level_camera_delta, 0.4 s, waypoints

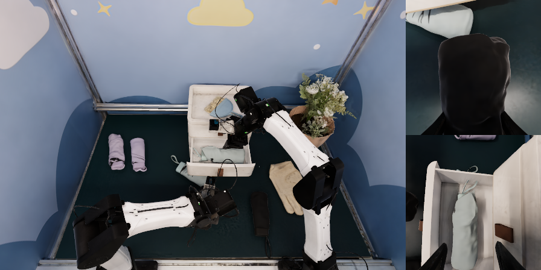R 96 658 524, -47 86 19, 0 -21 98, 61. L 22 804 314, 6 88 46, 98 4 -20, 48. Camera 885, 1 77 64, 100 -1 0

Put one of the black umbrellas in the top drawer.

R497507501498501498501 L502462505506498496457
